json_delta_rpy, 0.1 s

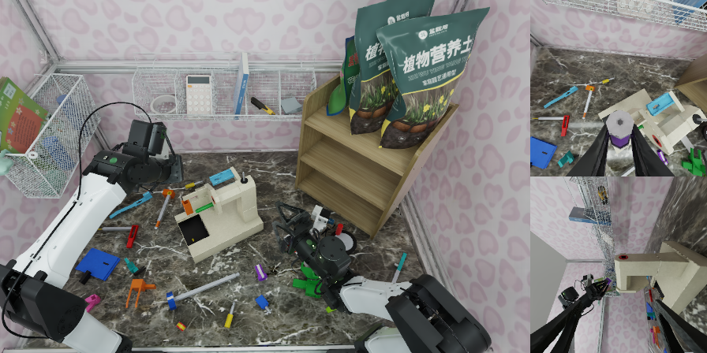R 309 -88 203, 79 61 6, 2 7 -100, 94. L 407 185 278, 65 -10 -76, 1 -99 14, 26. Camera -122 -55 879, 64 0 -77, -1 -100 -1

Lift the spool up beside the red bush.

{"left": {"position": {"x": 3.1, "y": -10.3, "z": 4.7}, "rotation": {"roll": 0.6, "pitch": -2.4, "yaw": -0.4}, "grip": 0.00}}
